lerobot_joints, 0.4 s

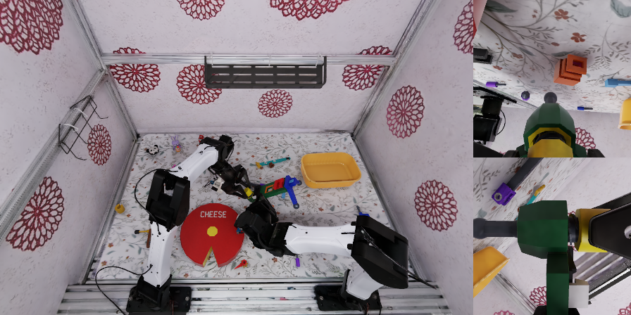R joints 64 96 49 4 63 -93, 294 -37 144, 95 -9 -29, 28 66 70, 12. L joints -24 126 107 -71 46 -100, 338 18 121, -29 -66 -70, 95 -31 -11, 45. Camera -129 61 885, 64 -1 -77, -1 -100 0
{"right_j1.pos": 63.6, "right_j2.pos": 95.6, "right_j3.pos": 49.4, "right_j4.pos": 3.6, "right_j5.pos": 63.2, "right_j6.pos": -92.8, "right_grip.pos": 14, "left_j1.pos": -24.5, "left_j2.pos": 126.2, "left_j3.pos": 107.3, "left_j4.pos": -70.8, "left_j5.pos": 46.1, "left_j6.pos": -100.0, "left_grip.pos": 51}

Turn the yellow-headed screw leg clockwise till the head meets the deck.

{"right_j1.pos": 63.6, "right_j2.pos": 95.6, "right_j3.pos": 49.4, "right_j4.pos": 3.6, "right_j5.pos": 63.2, "right_j6.pos": -92.8, "right_grip.pos": 0, "left_j1.pos": -24.5, "left_j2.pos": 125.6, "left_j3.pos": 107.3, "left_j4.pos": -70.8, "left_j5.pos": 46.2, "left_j6.pos": -100.0, "left_grip.pos": 48}
